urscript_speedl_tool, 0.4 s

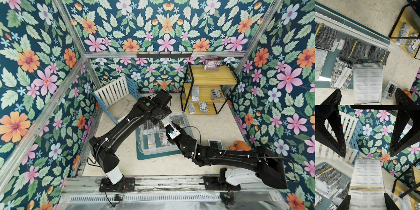R 71 654 382, -42 14 90, 79 -44 43, 41. L 26 615 425, 24 86 44, 79 -44 44, 73. Camera 885, 0 77 63, 100 0 0

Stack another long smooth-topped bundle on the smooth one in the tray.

speedl(in_tool([0.006, 0.001, 0.001, 0.00, 0.02, 0.00]), a=5) # right
rq_move(178) # right
speedl(in_tool([-0.035, 0.005, 0.085, 0.00, 0.00, 0.00]), a=5) # left
rq_move(55) # left
